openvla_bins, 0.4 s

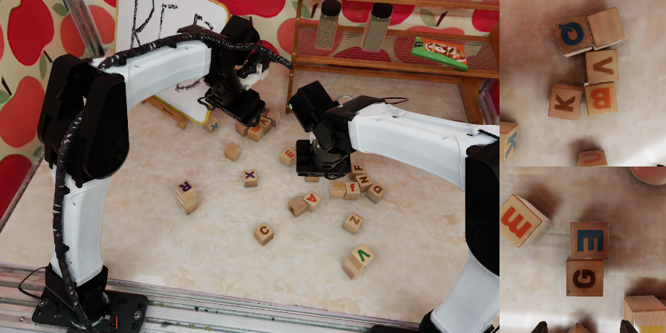R 143 4 752, 3 27 96, 100 2 -3, 45. L -20 -120 803, 21 31 93, 78 52 -35, 74. Camera 695, 0 -57 -82

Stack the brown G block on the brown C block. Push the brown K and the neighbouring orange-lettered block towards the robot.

128 128 128 128 128 128 123 130 131 136 128 129 130 202
